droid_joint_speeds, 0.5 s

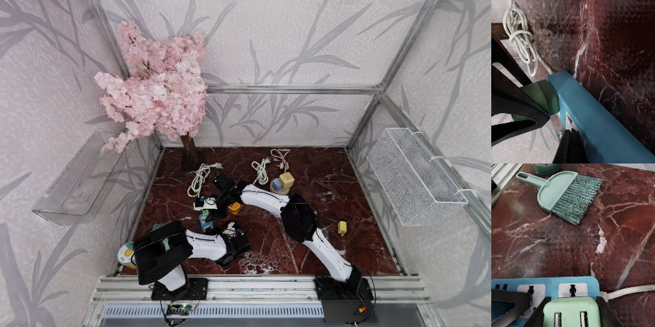R joints 53 144 122 -36 -37 -43, 270 233 59, -24 70 -68, 95 31 -2, 42. L joints -61 90 29 -35 -60 -3, 212 217 40, 74 45 -51, -46 -22 -86, 0. Camera -122 64 890, 64 0 -77, 0 -100 0

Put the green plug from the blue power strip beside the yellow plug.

[0.00, -0.03, 0.12, -0.11, 0.01, -0.01, 1.00, 0.00, 0.01, 0.00, 0.02, 0.00, 0.01, 1.00]
